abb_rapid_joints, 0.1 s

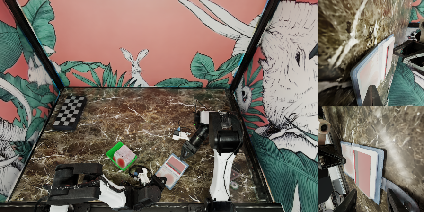R joints 1 123 73 -77 -34 -60, 243 -205 30, -50 55 -67, 53 -41 -74, 45. L joints -83 115 41 36 -34 -114, 135 -106 18, 62 -59 -52, 39 -35 85, 0. Camera -128 -75 881, 63 -1 -77, 0 -100 1
T_ROB_R: MoveAbsJ [1.1,123.1,73.5,-76.8,-34.4,-60.4], vmax, fine, tool0;
T_ROB_R: g_MoveTo 44.9;
T_ROB_L: MoveAbsJ [-82.9,115.2,40.8,36.2,-34.4,-114.0], vmax, fine, tool0;
T_ROB_L: g_MoveTo 0.0;

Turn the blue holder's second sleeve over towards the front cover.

T_ROB_R: MoveAbsJ [1.9,124.3,73.1,-80.0,-37.8,-61.0], vmax, fine, tool0;
T_ROB_R: g_MoveTo 44.5;
T_ROB_L: MoveAbsJ [-82.7,115.0,40.7,34.7,-33.8,-113.9], vmax, fine, tool0;
